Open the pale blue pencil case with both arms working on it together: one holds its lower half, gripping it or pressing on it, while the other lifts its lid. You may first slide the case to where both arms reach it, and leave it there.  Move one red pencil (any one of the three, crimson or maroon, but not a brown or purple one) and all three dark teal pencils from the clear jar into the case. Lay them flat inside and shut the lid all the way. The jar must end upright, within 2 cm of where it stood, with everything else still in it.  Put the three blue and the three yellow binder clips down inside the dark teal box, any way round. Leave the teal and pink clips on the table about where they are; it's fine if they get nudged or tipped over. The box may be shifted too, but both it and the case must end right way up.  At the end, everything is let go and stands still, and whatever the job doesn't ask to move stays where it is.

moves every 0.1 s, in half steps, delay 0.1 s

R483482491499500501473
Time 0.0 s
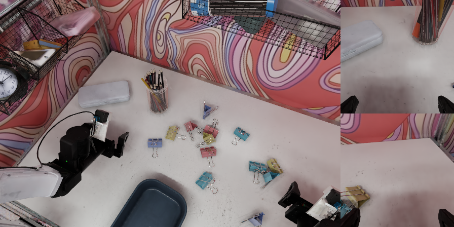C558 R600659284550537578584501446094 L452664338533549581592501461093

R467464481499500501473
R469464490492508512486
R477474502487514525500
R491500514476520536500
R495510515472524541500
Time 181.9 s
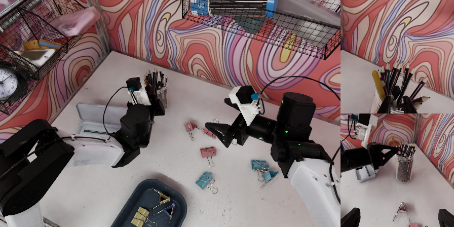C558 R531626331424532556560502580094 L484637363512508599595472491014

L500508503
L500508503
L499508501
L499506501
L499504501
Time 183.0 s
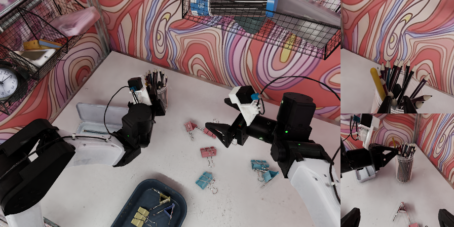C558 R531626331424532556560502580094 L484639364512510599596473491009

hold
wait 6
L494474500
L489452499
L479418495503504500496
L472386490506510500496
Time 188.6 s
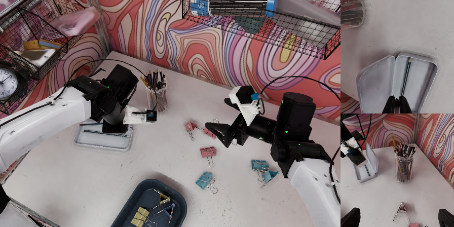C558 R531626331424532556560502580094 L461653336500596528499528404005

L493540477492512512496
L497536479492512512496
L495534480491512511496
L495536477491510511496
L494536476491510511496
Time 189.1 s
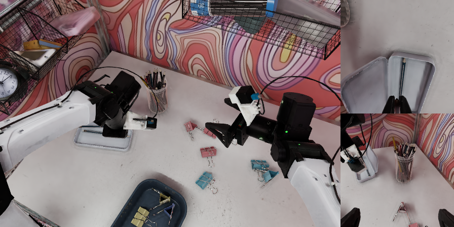C558 R531626331424532556560502580094 L460657335496597526493525404005

L494530476492510510496
L495526480494508508496
L497520481494506505496
L498518483494506505496
L500518482494506505496
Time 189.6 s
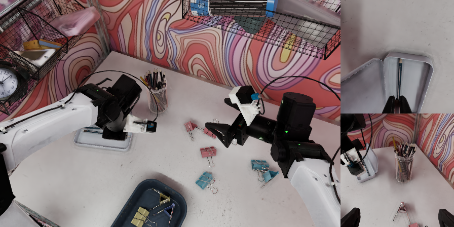C558 R531626331424532556560502580094 L460659334495597525491524403005

L500518482494506505496
L498516483494504505496
L498510491
L497504494
L497502497
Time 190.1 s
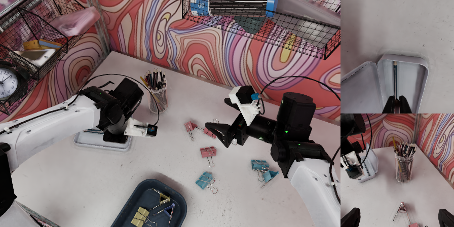C558 R531626331424532556560502580094 L460661332493597523488522403005

L497500497
L499500496
hold
hold
hold
hold
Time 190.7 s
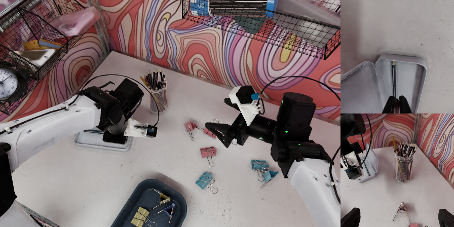C558 R531626331424532556560502580094 L459661332493597522488521403005

hold
L500518506
L500536508
L501536510
L502538514503498503496
L502530520507498505496
L502528520507496507496
L502522514505498506496
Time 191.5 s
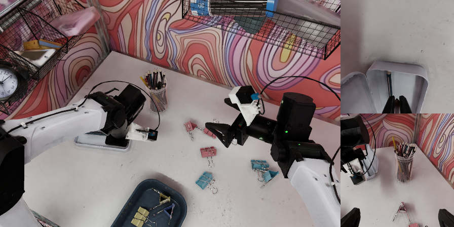C558 R531626331424532556560502580094 L459669332490597521487519403005

L504516513505496506496
L502512514507494505496
L502514514505494506496
L502514514507494507496
L502514514507494507496
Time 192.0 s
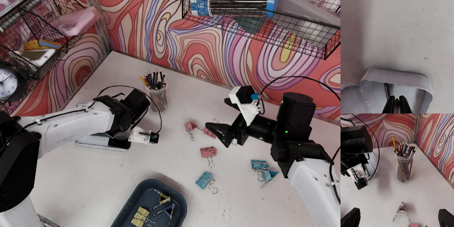C558 R531626331424532556560502580094 L458673332484596521486519403005

L505508517507494505496
L505500517507494502496
L506494516507496499496
L508490517509496498496
L510490518507496496496
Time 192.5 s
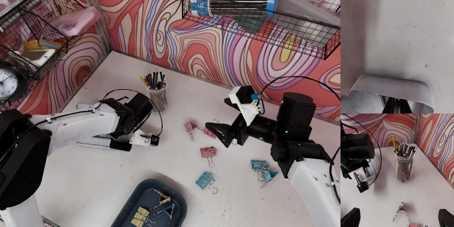C558 R531626331424532556560502580094 L458676332479596521486518403005

L509490516507496496496
L509490513507498496496
L505494509
L503496503
hold
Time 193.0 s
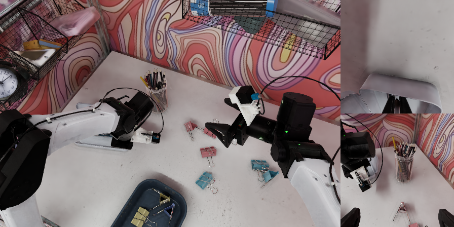C558 R531626331424532556560502580094 L459675334480595523488521403005

hold
hold
hold
L500490500500500500514
L500484500500500500506
L500438503
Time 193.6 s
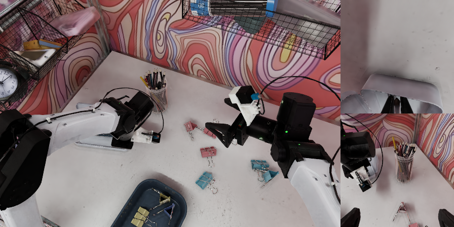C558 R531626331424532556560502580094 L459675334480595524488522403011

L501394504
L501388507503492489500
L498402504508482479500
L493438498506474473500
L496462501503470468500
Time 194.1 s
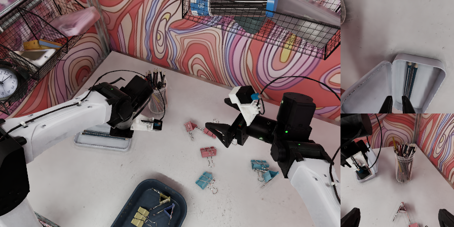C558 R531626331424532556560502580094 L461659337485595529493528404011

L498470510506468462500
L502470517509466459500
L509470519511466455500
L512470522511468452500
L513470523511468452500
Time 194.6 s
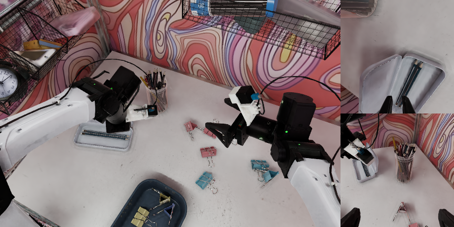C558 R531626331424532556560502580094 L461653340498595533517532407011

L514470525512470451500
L516468526512470451500
L517468528512470448500
L517466531512472448500
L517466533514474447500
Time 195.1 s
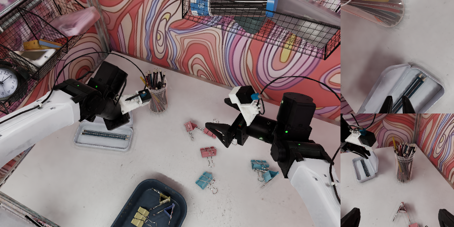C558 R531626331424532556560502580094 L462649343514591540543531415011

L518466535514474447500
L518464535515474446500
L519462536514476444500
L519460536516478443500
L521458541517480441500
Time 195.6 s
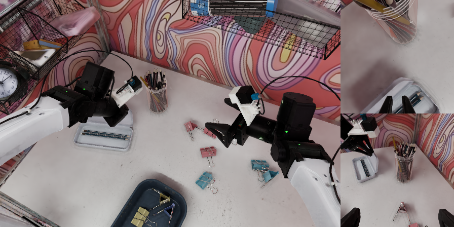C558 R531626331424532556560502580094 L463646348530582549565520426011

L521458541517482441500
L521458541517484441500
L519454542517484439500
L519452542517486439500
L520450543520488439500
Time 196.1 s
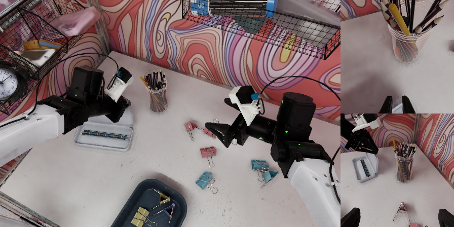C558 R531626331424532556560502580094 L465645353545569557578501437011

L520450543520490439500
L520456543520492439500
L518464543519496440500
L516474545516498440500
L518478541514500450500
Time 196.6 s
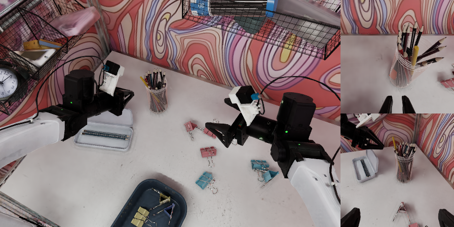C558 R531626331424532556560502580094 L467642360558547566580479444011

L519474536515502460500
L520470528516504470500
L517472522514504479500
L515478519512504486500
L516482521512504492500
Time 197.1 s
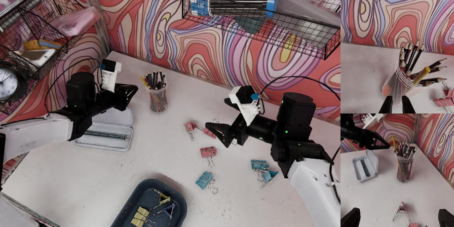C558 R531626331424532556560502580094 L470641365564534568576465446011

L517482522510504493500
L516480523512504495500
L512480516512504495500
L511482512510504496500
L510484508510504496500
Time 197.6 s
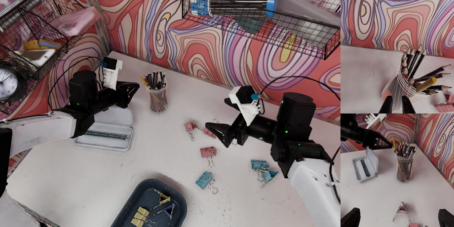C558 R531626331424532556560502580094 L471641367565533569576464446011

L510484508510504496500
L508484509510504496500
L508484509509504498500
L507486507509504498500
L506488503507502499500
L503492500
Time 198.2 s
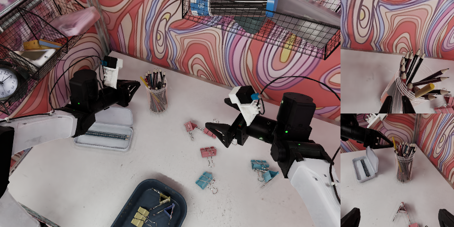C558 R531626331424532556560502580094 L472640368566530569575464444011

hold
hold
hold
L500504497
hold
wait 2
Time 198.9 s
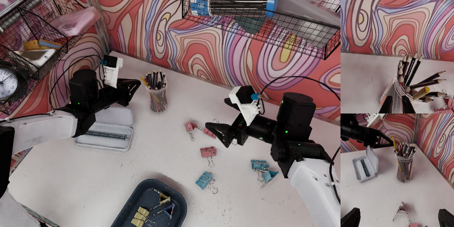C558 R531626331424532556560502580094 L472639369566528570575465443011

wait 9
L503504506496500498500
L505506514
L507506520493498495500
L508502517496498496500
L510496518
L512490519499500496500
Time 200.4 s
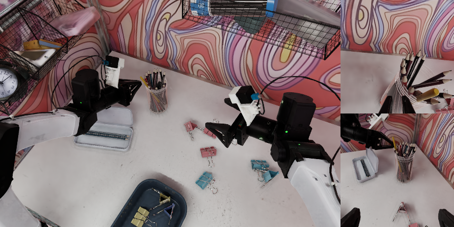C558 R531626331424532556560502580094 L473641370566530569575464444011

L516490523
L513490523
L509494516
L505496512
L502496511
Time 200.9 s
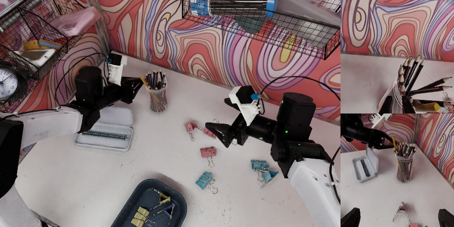C558 R531626331424532556560502580094 L475640372567529569574464443011

L502496511
L502494511
L501494507
L501498504
L500500503
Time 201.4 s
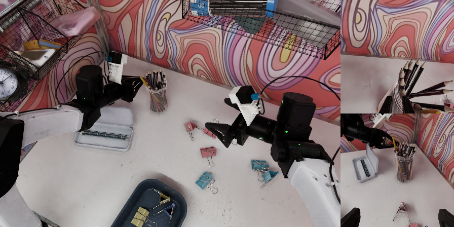C558 R531626331424532556560502580094 L475640373567529569574463444011

hold
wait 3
L504500496500502500500
L509498492
L509498492
L506498492
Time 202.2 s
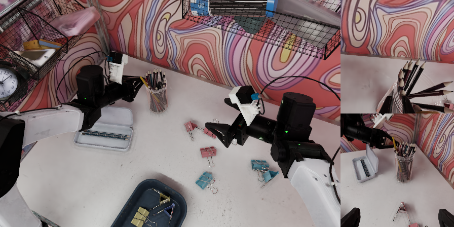C558 R531626331424532556560502580094 L476640372567529568574463444011

L500500494
L497500497
L499498496
L499500496
L497500497
L497500497
L499500496
L499500496
L499500496
hold
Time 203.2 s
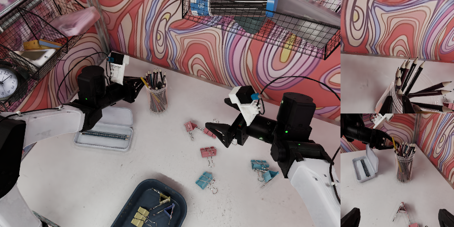C558 R531626331424532556560502580094 L476641372567529568574462444011

L499494499
L499494499
L499494499
L500494500
L500494500
L500494500
L500494500
L500496500
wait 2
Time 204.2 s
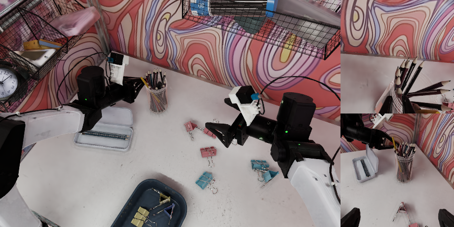C558 R531626331424532556560502580094 L476640372567529568574462444011

hold
L503500503
L505500506500502500500
L508500509
L511498512
L515500513
L518500516500504500500
L515506513
L511512512
L508520509
